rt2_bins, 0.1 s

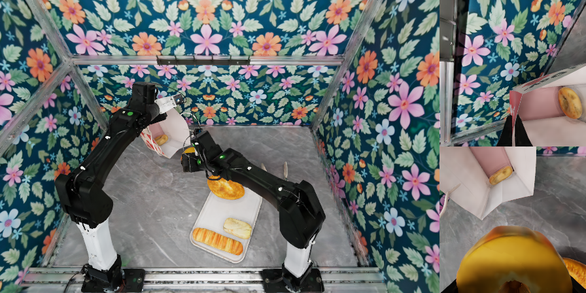R 371 45 200, 53 47 -71, 37 -87 -31, 83. L 553 183 324, 87 -1 -49, -47 -32 -82, 3. Camera -117 -53 890, 63 0 -78, 0 -100 0

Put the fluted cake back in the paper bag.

0 141 139 129 134 125 127 74 128 128 128 128 128 128 255
